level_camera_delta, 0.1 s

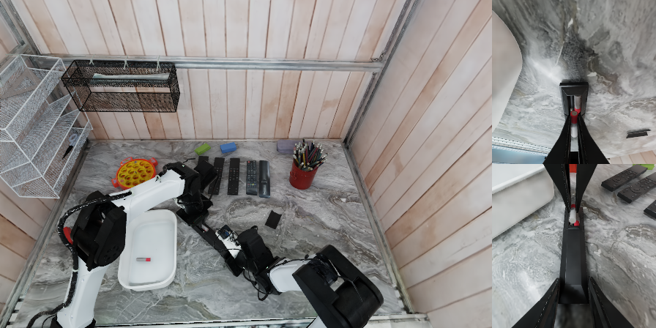R -32 859 352, -57 64 51, 66 0 75, 40. L -124 834 432, 12 99 -8, 67 -2 74, 9. Camera 879, 3 77 64, 100 -3 0

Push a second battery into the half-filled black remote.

R500500500500500500487 L495504503499500499491
